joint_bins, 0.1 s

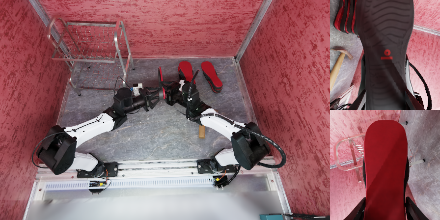R joints 33 80 44 23 -14 100, 348 -35 231, 66 71 -23, -31 -2 -95, 57. L joints -39 81 43 29 22 -101, 305 -17 244, 49 -86 -14, 28 0 96, 49. Camera -148 -24 955, 46 -2 -89, -4 -100 1

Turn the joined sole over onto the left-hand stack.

129 127 127 130 128 129 75 128 128 128 128 128 128 236
